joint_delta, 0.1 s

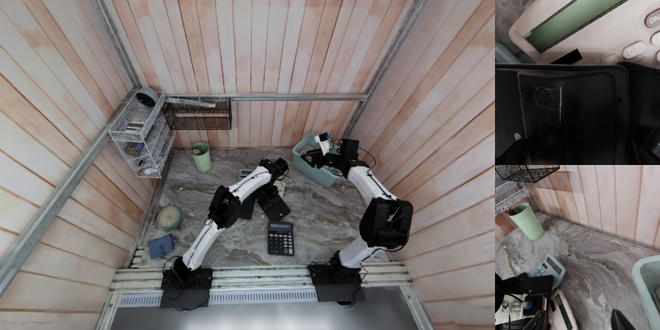R joints -7 96 76 -16 -50 -12, 457 -230 252, 61 71 -37, 65 -71 -29, 50. L joints -45 142 134 -76 -11 4, 375 -32 71, 21 7 -98, -73 -65 -20, 80. Camera -120 66 893, 63 -2 -78, -3 -100 0

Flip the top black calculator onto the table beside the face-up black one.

R548436429531484798501 L525435570448626485475
